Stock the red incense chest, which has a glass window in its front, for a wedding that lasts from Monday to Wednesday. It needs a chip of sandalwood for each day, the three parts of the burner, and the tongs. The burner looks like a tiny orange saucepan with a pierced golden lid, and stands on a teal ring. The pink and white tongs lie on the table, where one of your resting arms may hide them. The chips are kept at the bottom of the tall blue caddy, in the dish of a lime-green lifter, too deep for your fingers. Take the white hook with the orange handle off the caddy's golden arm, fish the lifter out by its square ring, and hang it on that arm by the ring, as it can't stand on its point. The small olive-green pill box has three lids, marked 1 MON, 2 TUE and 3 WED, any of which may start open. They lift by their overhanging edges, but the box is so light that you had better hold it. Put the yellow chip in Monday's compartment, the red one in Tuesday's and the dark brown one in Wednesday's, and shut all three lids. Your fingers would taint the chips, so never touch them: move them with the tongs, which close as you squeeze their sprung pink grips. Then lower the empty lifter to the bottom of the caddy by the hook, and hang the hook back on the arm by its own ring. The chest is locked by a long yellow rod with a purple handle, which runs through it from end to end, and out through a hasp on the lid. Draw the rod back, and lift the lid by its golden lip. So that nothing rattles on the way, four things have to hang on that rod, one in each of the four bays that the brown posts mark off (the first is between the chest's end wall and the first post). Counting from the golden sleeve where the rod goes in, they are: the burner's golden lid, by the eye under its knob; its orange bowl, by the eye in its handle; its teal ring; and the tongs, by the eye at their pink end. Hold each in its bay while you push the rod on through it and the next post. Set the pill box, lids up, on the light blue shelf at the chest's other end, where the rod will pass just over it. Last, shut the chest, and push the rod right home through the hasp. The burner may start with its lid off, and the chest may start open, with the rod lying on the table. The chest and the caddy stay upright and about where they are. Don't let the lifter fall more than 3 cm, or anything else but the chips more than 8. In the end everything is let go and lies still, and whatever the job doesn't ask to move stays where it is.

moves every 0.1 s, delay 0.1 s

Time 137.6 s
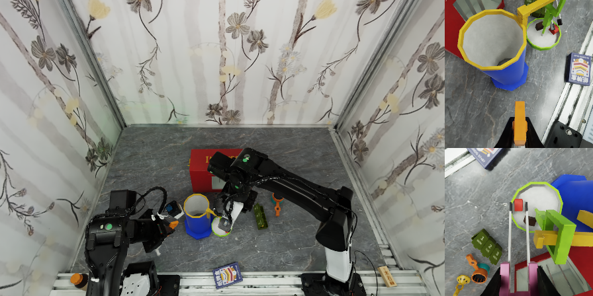C551 R515683331496600498409497541034 L465684313553579531549501413012

R501498506
R500498505
R500498505
R500498504
R499498503
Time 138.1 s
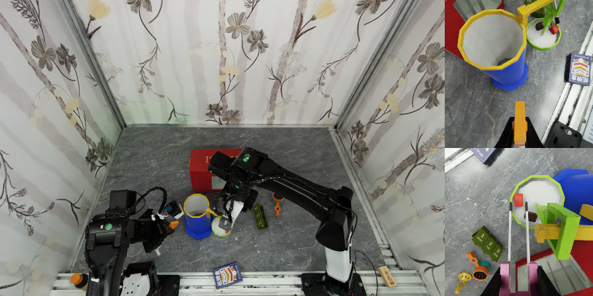C551 R515683332497600499409497542034 L465684313553579531549501413012

R498498502
R498498501
R498498500
R499499500
hold
hold
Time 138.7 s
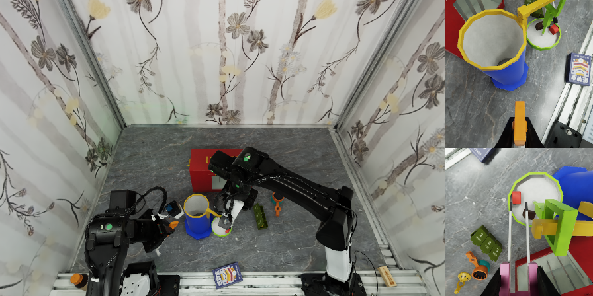C551 R515683332496600500410496543034 L465684313553579531549501413012

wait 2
R500499501
R500499502
R500499502
hold
R500501501
R500502501
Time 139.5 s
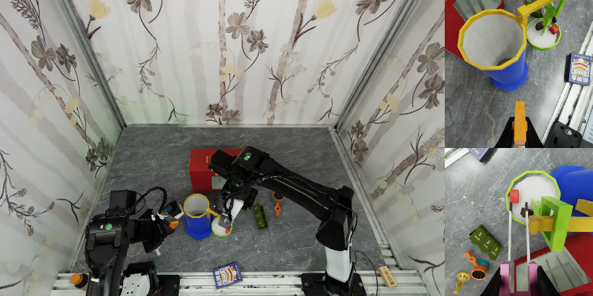C551 R515683333495600501410495543034 L465684313553579531549501413012

R500503501499500499500
R499505500
R499505500
R500505500
R500505500
R500505500
R500505500
R500505500
R500504500
R500503499
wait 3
R500502498
R499503497499499499500
R501503497
R503503497
R503502497
R503502496
R502502497
R502502497
R502501497
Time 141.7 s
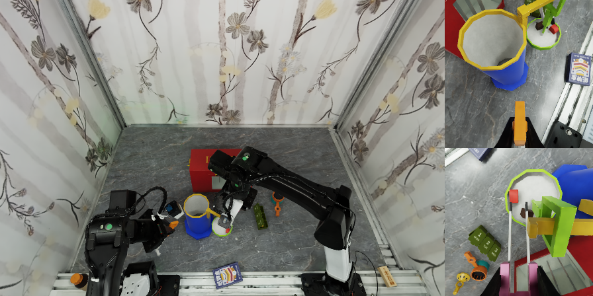C551 R515684333496600500410497543034 L465684313553579531549501413012

R502501497
R502501497
R502500498
R501499499
R501498500
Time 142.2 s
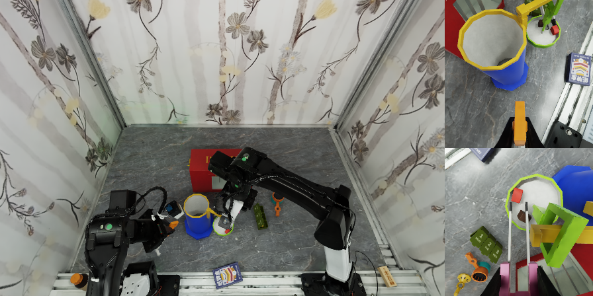C551 R515685333497600499410498543034 L465684313553579531549501413012

R500497500
R500497500
R500497500
R500498500
R501498500
R501498500
R501498500
R501494500500502499500
R502490499500503499500
R501488498500507500500
R500490498501510500500
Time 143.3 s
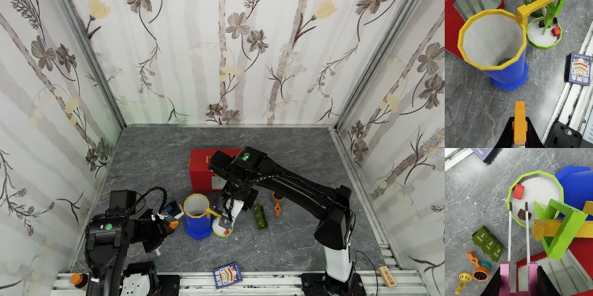C551 R516684333497600499410498543034 L465684313553579531549501413012

R502494495500514500500
R504495492500516500500
R505495489500517500500
R506496487500517500500
R505498488500515500500
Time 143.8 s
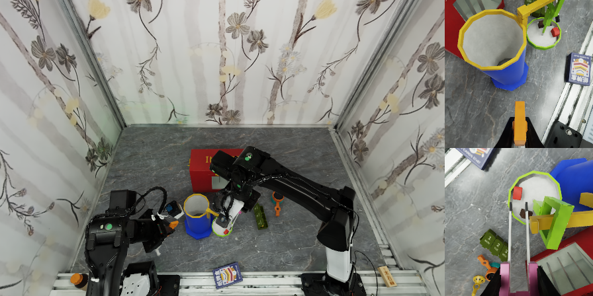C551 R517682331498600498417499556034 L465684313553579531549501413012

R504499489500512499500
R502500491500509500500
R500500495501506500500
R500500497501504500500
R498500500501503500500
